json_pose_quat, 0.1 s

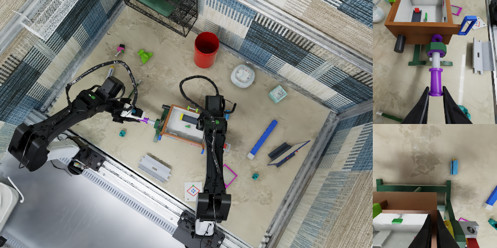R 383 -106 129, 20 6 -98, 25 -97 -1, 9. L 253 162 112, 17 -66 -73, -97 -24 -1, 24. Camera 163 -126 1189, 16 9 -98, 53 -85 0
{"right": {"position": [0.383, -0.106, 0.129], "rotation": [0.018, -0.986, -0.125, -0.105], "gripper": 0.009}, "left": {"position": [0.253, 0.162, 0.112], "rotation": [0.225, 0.731, -0.574, 0.292], "gripper": 0.024}}

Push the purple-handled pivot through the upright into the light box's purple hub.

{"right": {"gripper": 0.000}, "left": {"position": [0.255, 0.156, 0.113], "rotation": [0.230, 0.729, -0.574, 0.295], "gripper": 0.001}}
